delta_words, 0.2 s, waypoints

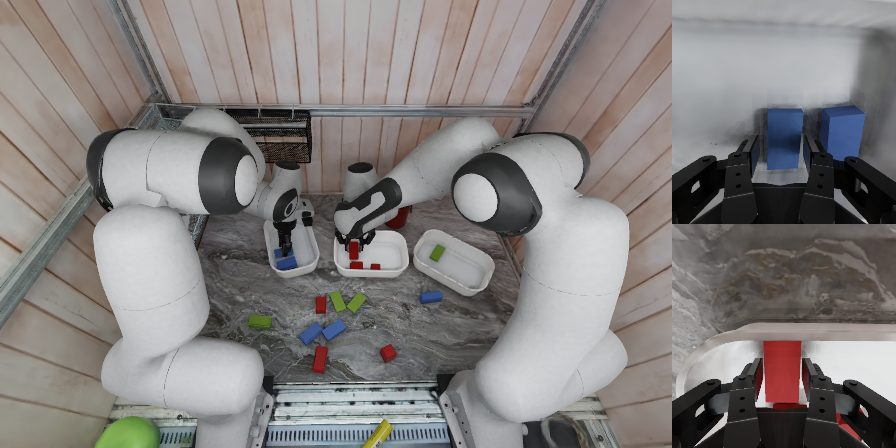R 65 844 586, 0 99 -11, 100 0 -1, 35. L -179 845 584, -15 97 -17, 31 -12 -94, 40. Camera 879, 0 77 63, 100 0 0

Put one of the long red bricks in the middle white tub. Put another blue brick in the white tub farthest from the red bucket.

R down 1 near 1 tipaway 0 open 4 L tipaway 0 close 1
